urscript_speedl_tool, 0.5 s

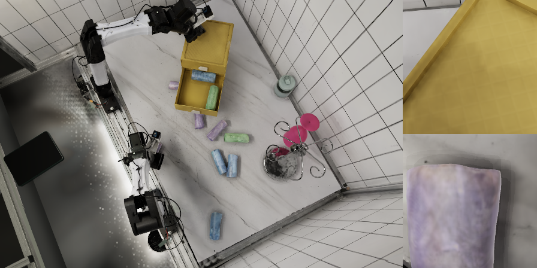R -211 1361 217, 10 98 18, 94 -3 -34, 70. L 4 1155 707, 64 73 26, 38 0 -93, 0. Camera 1391, 0 97 23, 100 0 0

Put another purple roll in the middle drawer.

speedl(in_tool([0.000, -0.002, 0.024, 0.01, 0.01, 0.00]), a=5) # right
rq_move(216) # right
speedl(in_tool([0.000, 0.000, 0.000, 0.00, 0.00, 0.00]), a=5) # left
rq_move(255) # left
